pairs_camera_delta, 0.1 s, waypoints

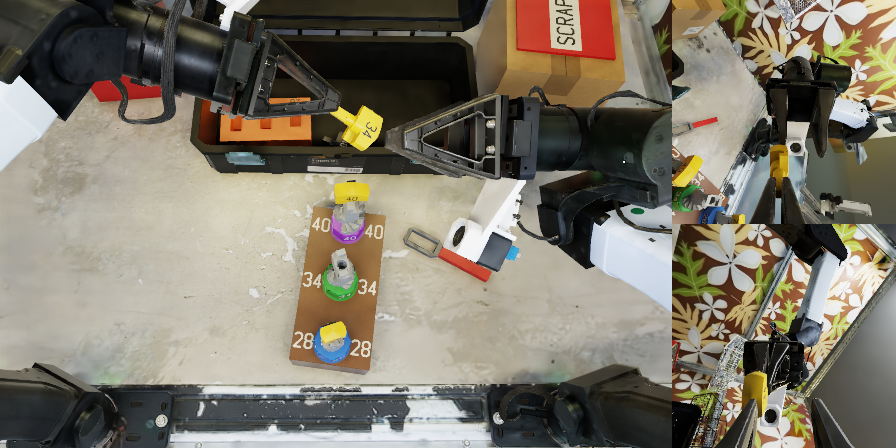R 61 -73 427, -98 3 -20, 20 15 -97, 35. L -10 -105 429, 93 23 28, 26 13 -96, 5. Camera 721, 2 -35 -94

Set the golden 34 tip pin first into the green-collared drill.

R: position x=+1 y=-12 z=-2 rotation rx=-0.2 ry=+0.0 rz=+3.2 grip=+1 | L: position x=-2 y=+2 z=-21 rotation rx=+1.8 ry=+3.0 rz=+0.2 grip=-5
